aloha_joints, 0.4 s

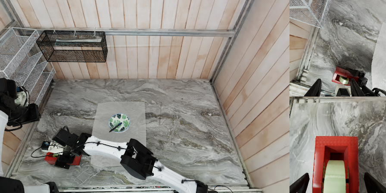R joints 70 153 135 -31 -12 -14, 196 327 43, 2 66 -75, 100 -4 -1, 91. L joints 18 77 85 -74 0 0, 280 396 256, 39 12 -91, 30 -95 0, 47. Camera -115 -61 877, 63 -2 -77, -2 -100 2
[0.311, 1.345, 1.482, -1.287, 0.001, 0.007, 0.51, 1.218, 2.673, 2.354, -0.548, -0.212, -0.238, 0.99]

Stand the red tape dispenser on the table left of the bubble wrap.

[0.311, 1.345, 1.482, -1.287, 0.001, 0.007, 0.52, 1.218, 2.673, 2.366, -0.550, -0.212, -0.237, 1.00]
